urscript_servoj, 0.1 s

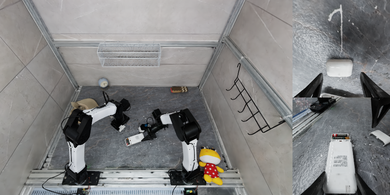R joints 24 118 59 -28 -61 -83, 246 -36 24, -33 81 -49, 93 36 -3, 53. L joints -31 116 83 -58 0 -82, 321 111 36, -1 1 -100, 78 -63 -2, 71. Camera -127 -60 893, 64 -1 -77, 0 -100 1
servoj([0.4142, 2.0527, 1.0317, -0.4825, -1.0573, -1.4518]) # right
rq_move(114) # right
servoj([-0.5359, 2.0257, 1.4559, -1.0073, -0.0026, -1.4294]) # left
rq_move(66) # left

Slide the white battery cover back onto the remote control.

rq_move(146) # right
servoj([-0.5313, 2.0421, 1.4003, -0.9378, 0.0020, -1.4050]) # left
rq_move(64) # left
